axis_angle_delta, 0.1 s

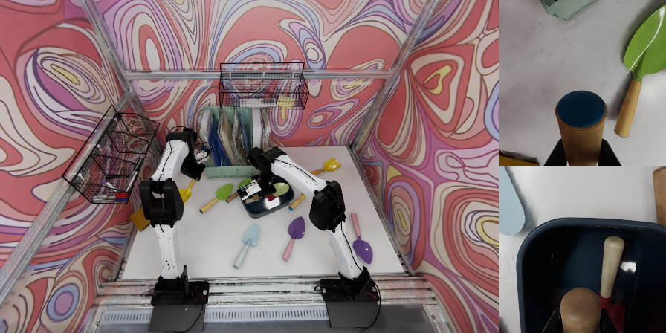R 347 7 110, -6 17 -98, 90 44 2, 23. L 427 289 144, 7 -1 -100, -47 -88 -3, 22. Camera -127 55 880, 64 -1 -77, -2 -100 0

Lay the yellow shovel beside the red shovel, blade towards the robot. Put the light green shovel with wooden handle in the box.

right position: -0.3 0.1 -1.1; rotation: -0.81 0.40 -0.44 3.8; gripper: 0.0
left position: 2.8 3.9 -5.2; rotation: -0.06 0.15 0.99 26.0; gripper: 0.0
